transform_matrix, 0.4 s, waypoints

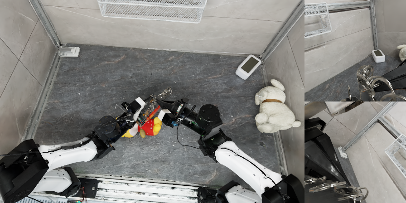R 289 -21 272, 48 88 -2, 63 -33 70, 1. L 299 20 257, 76 -65 10, -62 -76 -20, 2. Camera -47 -12 924, 46 2 -89, 8 -100 1
right matrix: -0.613 0.631 0.476 0.289 0.344 -0.329 0.879 -0.021 0.711 0.703 -0.015 0.272; gripper: 0.001
left matrix: -0.208 -0.621 0.756 0.299 -0.086 -0.758 -0.647 0.020 0.974 -0.200 0.104 0.257; gripper: 0.002

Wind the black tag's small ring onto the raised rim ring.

right matrix: -0.594 0.647 0.478 0.293 0.346 -0.332 0.878 -0.015 0.727 0.686 -0.026 0.271; gripper: 0.000
left gripper: 0.000
